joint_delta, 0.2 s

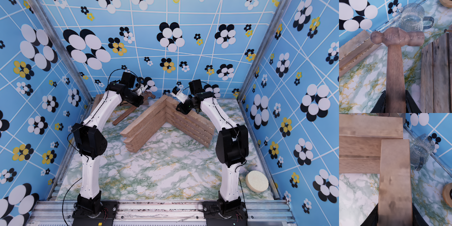R joints 16 115 106 -45 -21 -31, 487 -105 201, 43 50 -75, 79 -61 5, 34. L joints -17 127 131 -60 5 17, 525 130 210, 49 -24 -84, -55 -83 -9, 26. Camera -118 -59 882, 64 1 -77, 1 -100 -1

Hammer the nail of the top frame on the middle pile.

R500493497506485493466 L500500500500500500474
